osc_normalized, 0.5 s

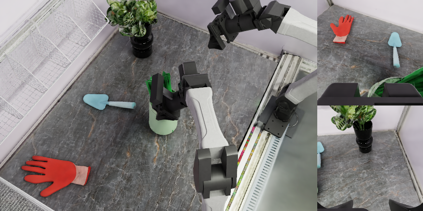R 335 -298 229, 74 1 -67, 1 -100 -1, 73. L 348 47 159, 63 36 -69, 50 -86 0, 9. Camera 73 480 1094, 28 -43 -86, -83 -56 1

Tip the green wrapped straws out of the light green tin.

[0.000, 0.000, 0.000, 0.000, 0.000, 0.000, -0.97, -0.001, 0.000, -0.003, 0.011, 0.004, -0.001, 1.00]
